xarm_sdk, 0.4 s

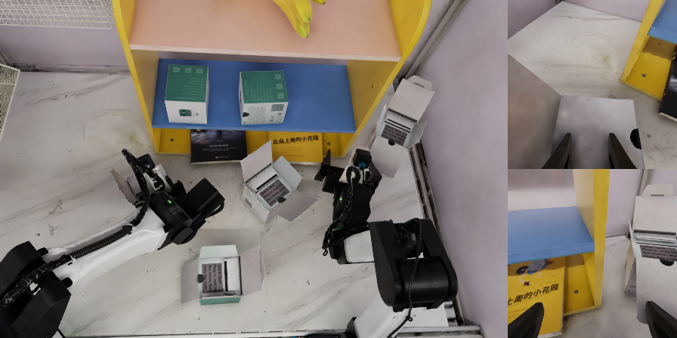R 422 -325 102, 96 -23 -19, -24 -97 -2, 94. L 338 137 125, 69 46 -56, 52 -85 -6, 29. Camera -4 -15 950, 42 -8 -90, -3 -100 8
right.set_servo_cartesian([421.8, -324.6, 101.7, -173.4, -79.1, -20.0])
right.set_gripper_position(850)
left.set_servo_cartesian([338.2, 137.3, 124.8, -174.3, -55.8, 26.6])
left.set_gripper_position(259)

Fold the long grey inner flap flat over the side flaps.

right.set_servo_cartesian([421.8, -324.6, 101.8, -173.4, -79.1, -20.1])
left.set_servo_cartesian([302.4, 120.0, 129.4, -177.8, -51.3, 27.9])
left.set_gripper_position(575)
